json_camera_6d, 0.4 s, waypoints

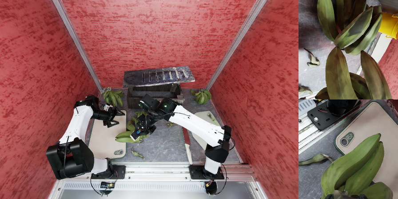R -61 178 550, -59 68 43, -70 -70 14, 22. L -189 124 662, 71 29 64, 57 -76 -29, 73. Camera 797, 1 -63 -77
{"right": {"position": [-0.061, 0.178, 0.550], "rotation": [-0.397, 0.219, -0.891, -0.705, -0.695, 0.142], "gripper": 0.022}, "left": {"position": [-0.189, 0.124, 0.662], "rotation": [-0.405, -0.578, 0.708, 0.574, -0.764, -0.295], "gripper": 0.073}}

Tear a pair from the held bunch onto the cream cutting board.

{"right": {"position": [-0.061, 0.178, 0.550], "rotation": [-0.397, 0.219, -0.891, -0.705, -0.695, 0.142], "gripper": 0.012}, "left": {"position": [-0.172, 0.141, 0.690], "rotation": [-0.437, -0.521, 0.733, 0.538, -0.805, -0.251], "gripper": 0.072}}
